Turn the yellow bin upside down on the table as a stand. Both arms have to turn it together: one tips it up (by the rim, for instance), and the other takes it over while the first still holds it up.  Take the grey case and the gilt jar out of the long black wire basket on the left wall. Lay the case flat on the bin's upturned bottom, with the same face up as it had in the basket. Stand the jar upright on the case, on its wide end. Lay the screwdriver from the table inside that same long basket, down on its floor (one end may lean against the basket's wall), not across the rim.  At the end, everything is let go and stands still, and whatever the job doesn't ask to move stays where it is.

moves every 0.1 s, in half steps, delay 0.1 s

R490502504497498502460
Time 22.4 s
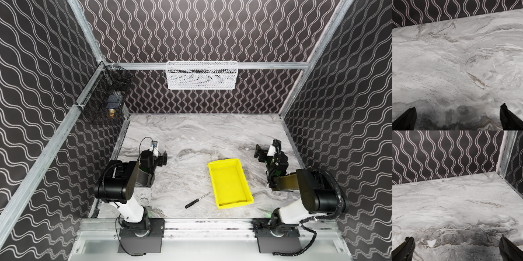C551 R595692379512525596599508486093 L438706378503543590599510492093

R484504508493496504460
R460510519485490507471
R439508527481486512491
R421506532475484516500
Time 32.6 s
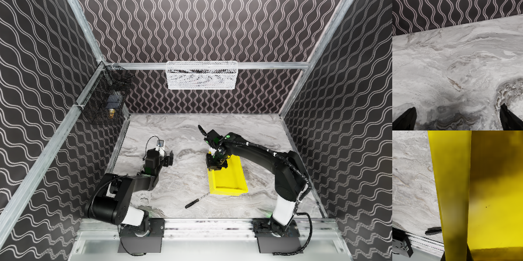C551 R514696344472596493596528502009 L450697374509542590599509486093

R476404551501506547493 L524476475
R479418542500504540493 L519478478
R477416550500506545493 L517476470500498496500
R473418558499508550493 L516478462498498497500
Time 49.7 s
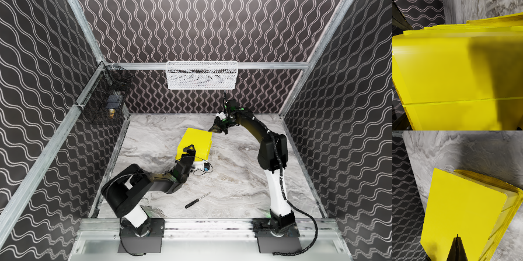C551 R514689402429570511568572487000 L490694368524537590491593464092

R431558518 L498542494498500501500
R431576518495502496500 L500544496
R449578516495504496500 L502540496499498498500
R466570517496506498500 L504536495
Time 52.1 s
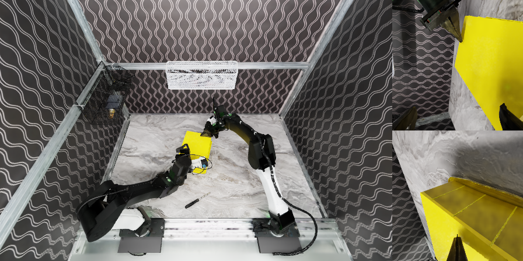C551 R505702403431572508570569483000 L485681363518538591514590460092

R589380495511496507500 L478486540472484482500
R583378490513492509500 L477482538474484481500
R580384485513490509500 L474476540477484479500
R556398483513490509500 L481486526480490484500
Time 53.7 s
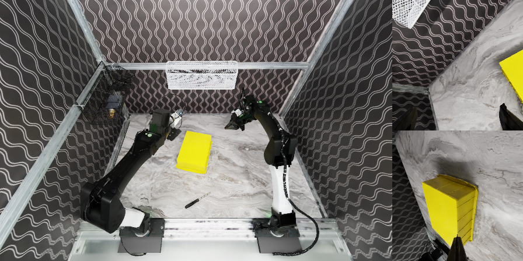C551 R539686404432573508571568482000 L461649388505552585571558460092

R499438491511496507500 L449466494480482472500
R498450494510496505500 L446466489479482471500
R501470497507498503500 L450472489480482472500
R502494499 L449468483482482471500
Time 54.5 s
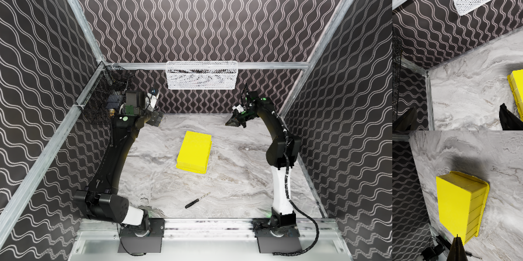C551 R538677403429569510568572488000 L442632389501557582591533477092

R501512502 L456484469483484470500
R501512502 L456482464485482469500
R499512503 L453486456485480465500
R499512503 L460490464486484471500
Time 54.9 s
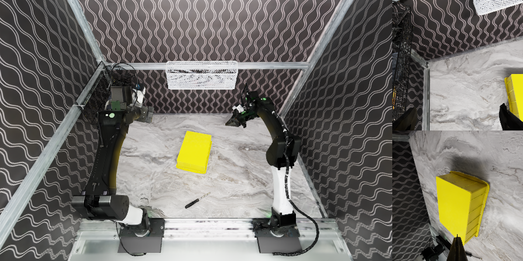C551 R538677403429569510568572488000 L433626385499559581597519487092

R501512502 L453488463487482473500
R501510502 L450490466487480473500
R501512502 L458496472489484479500
R501510502 L450498484489484486500
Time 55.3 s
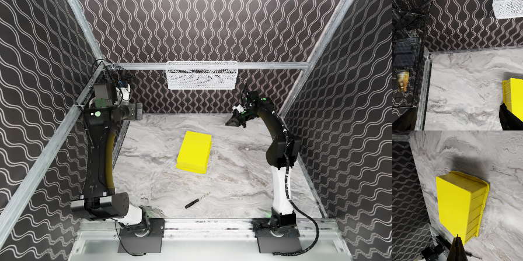C551 R538677403429569510568572488000 L423622381496560580600506500092

R501510502 L445504495487484491500
R501508502 L443502500489486493500
R501504502 L433504502488482496500
L433502502487484499500
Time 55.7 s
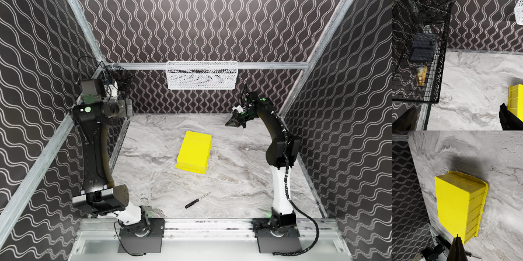C551 R538678403429569510568572487000 L413620382490562578599502510092

L434500504490484499500
L437504502488484500500
L448508497488486500500
L456506497489488502500
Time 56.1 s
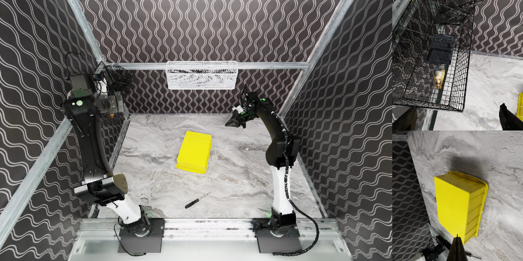C551 R538678403429570509568572487000 L403619385484563576598502519092

L462510493489490502500
L467510493489492502500
L473510491491494501500
L476510492491494501500
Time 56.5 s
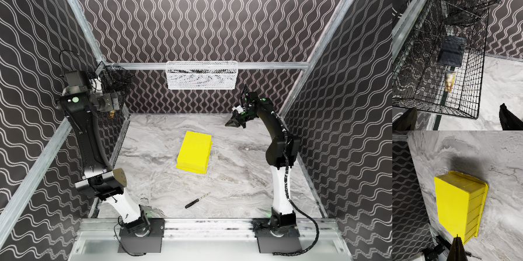C551 R538678403429570509568572487000 L397618386479564574597504524092

L479510492491494501500
L480508494491494501500
L477510493491494501500
L480512491490496499500
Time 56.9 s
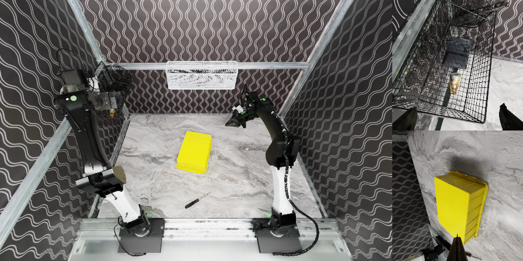C551 R538678403429570510569572487000 L394617387477564573596504527092

L486514490490496499500
L492514488490498499500
L497514488492498498500
L498512489492500498500
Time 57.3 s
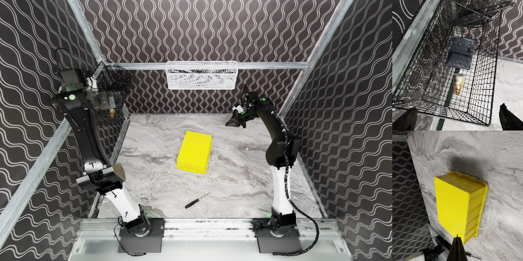C551 R538678403429570510569572487000 L393617387476564572596505528092

L496512490493500500500
L497510492494500499500
L497510495
L498508497
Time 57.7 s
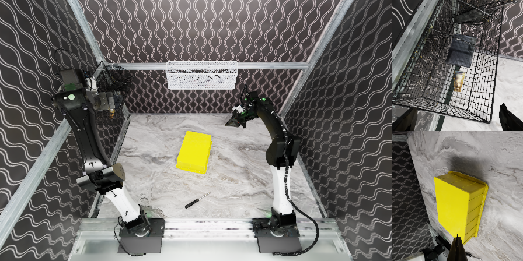C551 R538678403429570510569572487000 L392618386476566571596505529092

L500504500
hold
hold
hold
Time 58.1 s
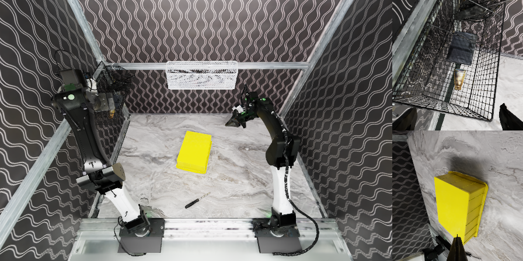C551 R538678403429570510569572487000 L392619385476567570596504529092

hold
L500496500
hold
L496500509500504504485
L493504519500506507485
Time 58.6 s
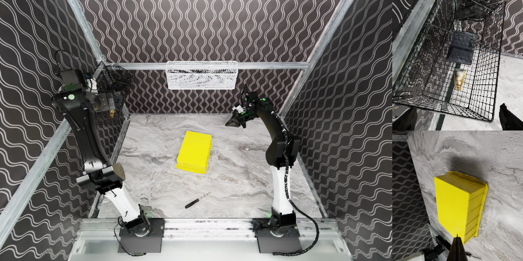C551 R538678403429570510569572487000 L392619385476567570596505528089

L485516543500514514491
L476526563498520520500
L473530581500526522500
L473532588501528521500
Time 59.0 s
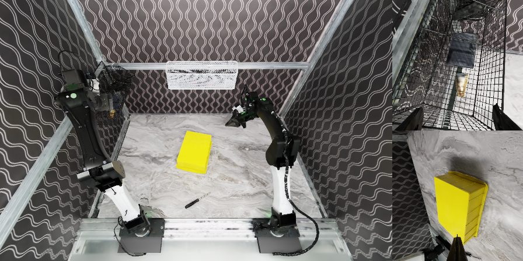C551 R538678403429570510569572487000 L390623391476568569597511522077

L482516566505524516500
L489514561508522512500
L491510565512522511500
L490518577513524509500
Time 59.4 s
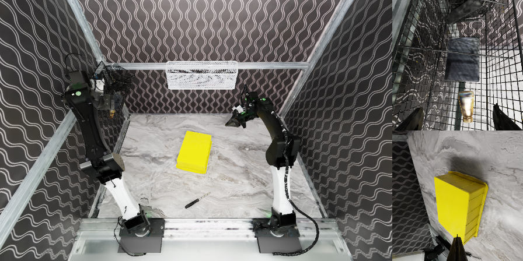C551 R538678403429570510569572487000 L386629401479568570598518511077

L489532583512524504500
L493532578513520501500
L497528566513518499500
L501508547513514499500
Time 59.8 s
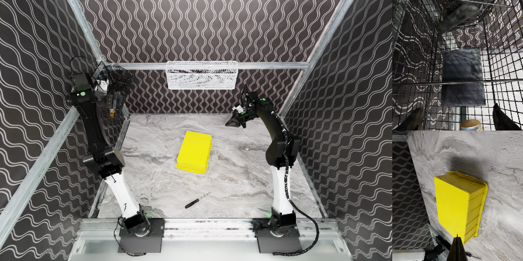C551 R538678403429570510569572487000 L384637412485566574598520503077

L503510543512512497500
L502516541510510496500
L501520539508510495500
L502522537507508496500
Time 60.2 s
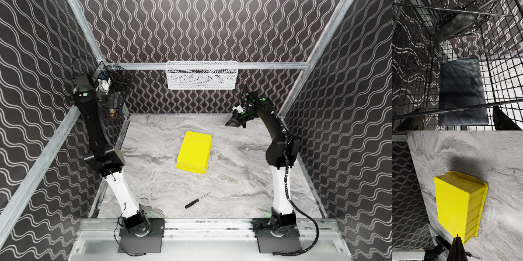C551 R538678403429570510569572487000 L384639417488563577598520499077

L502516532507508496500
L501510528510508496500
L503508527510508496500
L503506524508506497500
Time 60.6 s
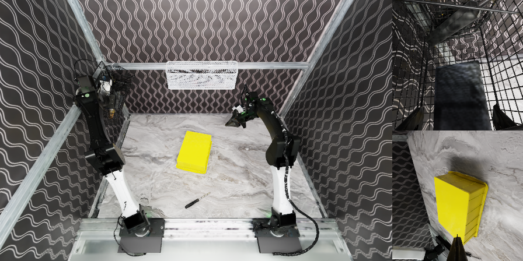C551 R538678403429570510569572487000 L383642421491563578598518497077

L502504522508506497500
L503508524507506496500
L504508521505506497500
L504506517505504497500
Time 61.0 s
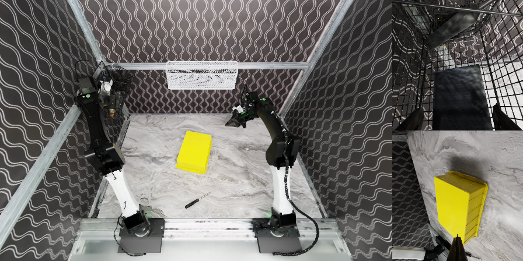C551 R538678403429570510569572487000 L383644423492561579598517496077

L505496511505504497500
L505492508506504498500
L505492508505504497500
L504494507505504497500
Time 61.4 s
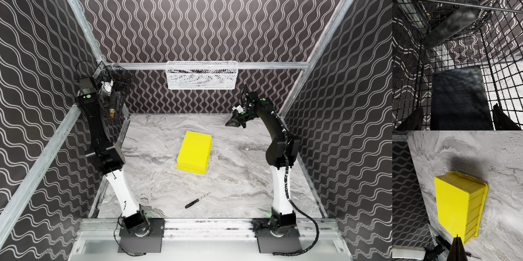C551 R538678403429570510569572487000 L383644423493561579598517495077

L504496507
L500498504
hold
hold
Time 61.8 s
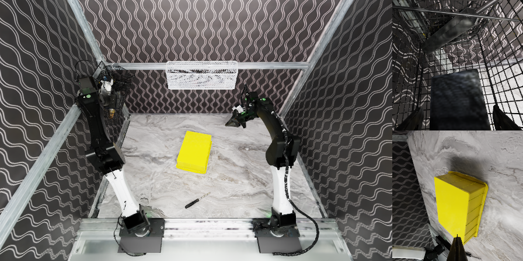C551 R538678403429570510569572487000 L384643424495560580598516494077

hold
hold
hold
hold
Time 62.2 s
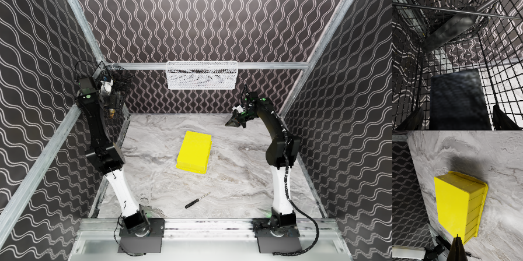C551 R538678403429570510569572487000 L383644424495560580599516494077

hold
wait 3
L502506499498498501500
L501510497496500500500
L501516497493498500500
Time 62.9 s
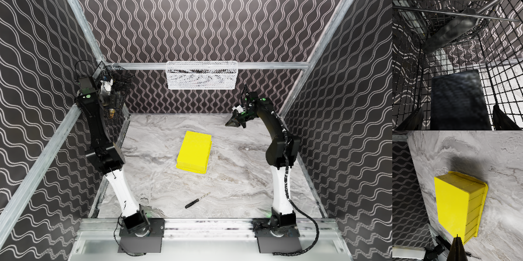C551 R538678403429570510569572487000 L383644424495559580599516494077

L502522496491498501500
L502528496488498500500
L504530495486498500500
L501530494487498499500
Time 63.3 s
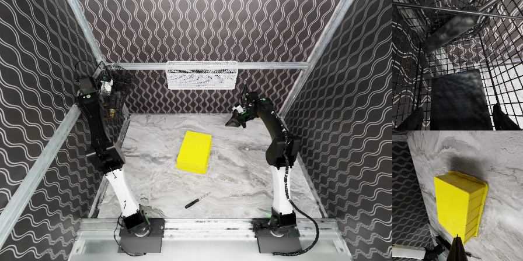C551 R538678403429570510569572487000 L383644425495560580599516494077

L503526493488496500500
L502520489490494499500
L501516490493492497500
L496510490495490496500
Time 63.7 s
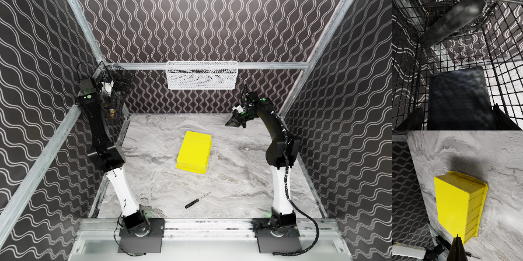C551 R538678403429570510569572487000 L382648425495562578599515495077

L495504489495488496500
L497508488494488494500
L499512487492488491500
L502518485491490489500
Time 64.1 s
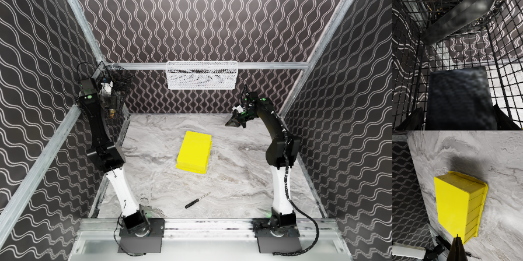C551 R538678403429570510569572487000 L382648425493563578599512499077

L505520485489490486500
L505522485490492488500
L505524485488494489500
L503524486490496492500
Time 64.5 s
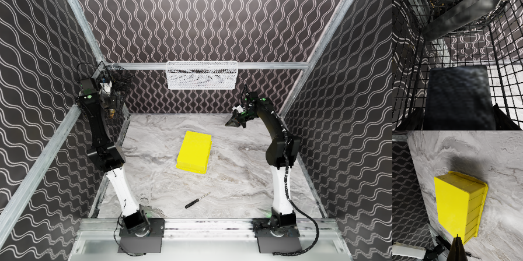C551 R538678403429570510569572487000 L382649425494564577600508502077

L504520488491496494500
L502520489490498495500
L503520486491498496500
L504520488489498498500
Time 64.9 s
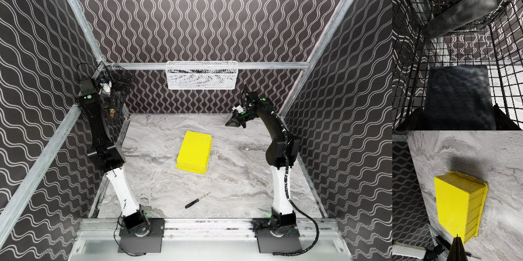C551 R538678403429570510569572487000 L382649425494564576600505503077

L502520489492498498500
L502518489490498499500
L502518489492500498500
L504518491492500498500
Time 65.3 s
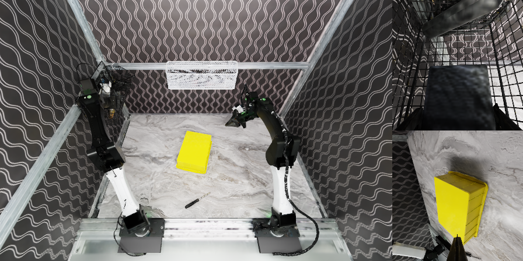C551 R538678403429570510569572487000 L382649424495564576600504504077

L502518492493500500500
L502516492493500500500
L501514494493500500500
L501514494493500500500
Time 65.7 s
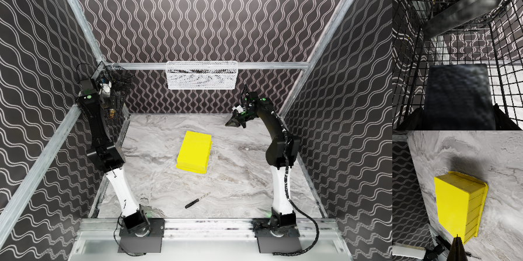C551 R538678403429570510569572487000 L382649424494565576600504504077

L501514497
L498514504
L497514507
L497512507
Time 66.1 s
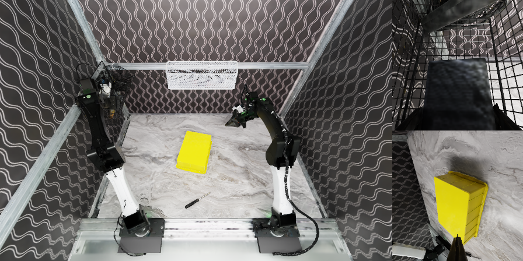C551 R538678403429570510569572487000 L382649422494566574600504504077

L497512507
L496512505
L496512505
L499514506
L498514504
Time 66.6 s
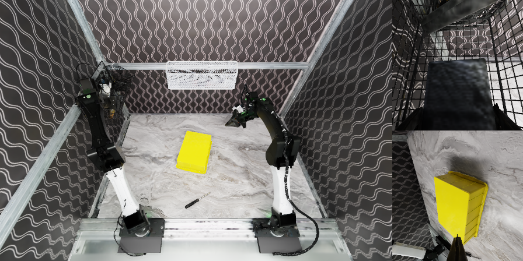C551 R538678403429570510569572487000 L382649423494566575600504504077

L499514503
L497514502
L497514502497500499460
L497514502497500499460
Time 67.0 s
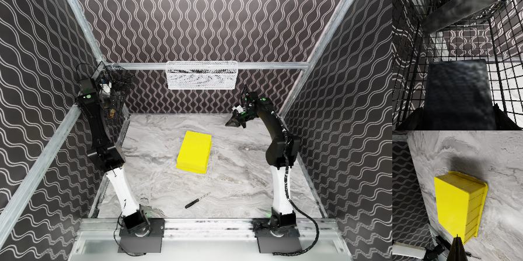C551 R538678403429570510569572487000 L382649423495566575600504503076

L497512502497498499460
L499514503497500499460
L497512502497498499460
L497508502500498500490
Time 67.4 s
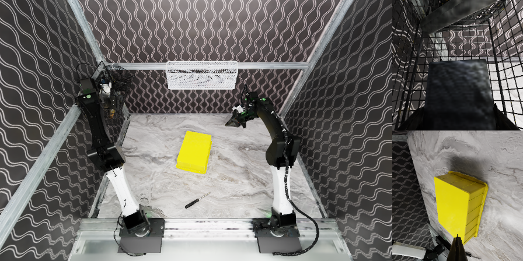C551 R538678403429570510569572487000 L382649423495566575600504503074

L497504502
L497492502506498501490
L497478502508498502490
L498470501511498502490
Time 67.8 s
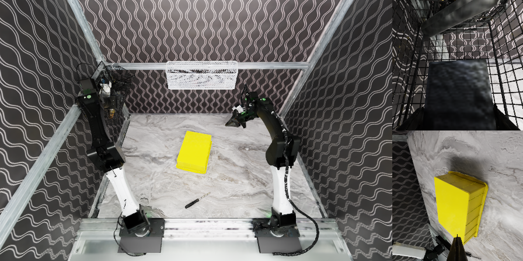C551 R538678403429570510569572487000 L382649424494565576600505503074

L499460503514498503490
L501460502514498503490
L501458502514498503490
L500460500511498502490
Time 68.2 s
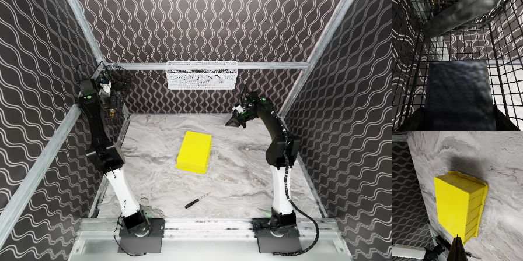C551 R538678403429570510569572487000 L382649424494564577600506503074

L500460500511498502490
L500460500511498502490
L500460500511498502490
L500460500511498502490
L500462500511498502490
L501456494509498504490
L501452487508498505490
L504440473507496507490
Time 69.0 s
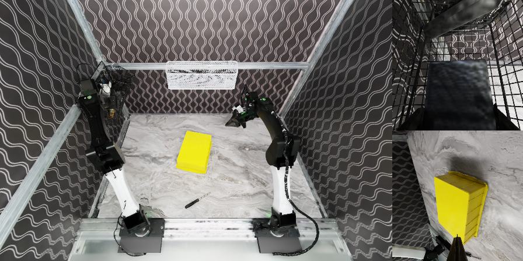C551 R538678403429570510569572487000 L382649424493564577600506504074

L508428460505496511490
L512414448505494511490
L514402439506496513490
L516392433507496515490
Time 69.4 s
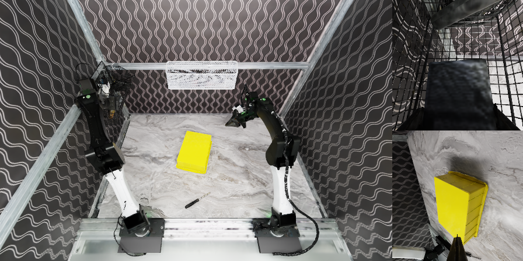C551 R538678403429570510569572487000 L381648419488567573599509508074

L520388428507496515490
L524388423506494513490
L527392419506494510490
L535390414509494506490
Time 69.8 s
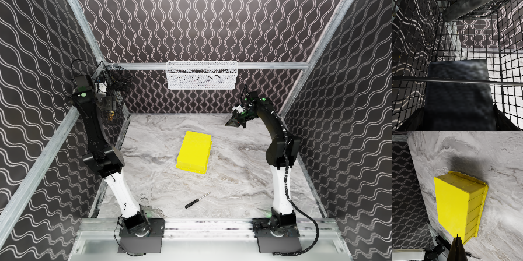C551 R538678403429570510569572487000 L381640410481570569598514513074

L544386408513492501490
L549394402514490496490
L553402400518490491490
L544418406514488489490
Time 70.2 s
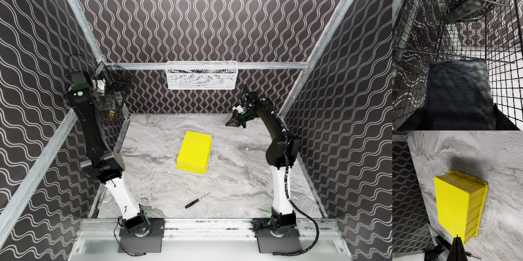C551 R538678403429570510569572487000 L387631400480569570598515514074

L551424413517492487490
L557442419514494484490
L566458413510496482490
L578456436515504486490
